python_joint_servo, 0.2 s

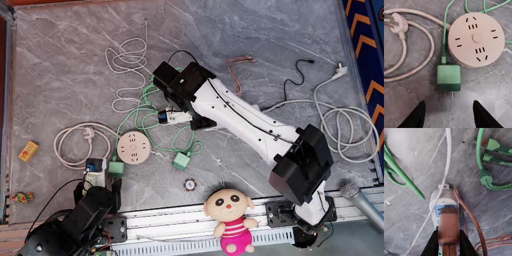R joints 44 126 108 -81 9 -50, 299 -52 85, 2 -22 -98, 100 7 0, 25. L joints -46 29 22 -56 -18 -32, 137 236 71, 52 -9 -85, -16 -99 0, 59. Camera 139 5 768, 18 -2 -98, -9 -100 0
right.servo_j([0.763, 2.198, 1.884, -1.410, 0.154, -0.865])
right.gripper.move(0.025)
left.servo_j([-0.796, 0.498, 0.378, -0.983, -0.314, -0.556])
left.gripper.move(0.059)

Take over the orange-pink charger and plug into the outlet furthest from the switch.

right.servo_j([0.766, 2.217, 1.863, -1.392, 0.155, -0.869])
right.gripper.move(0.000)
left.gripper.move(0.060)
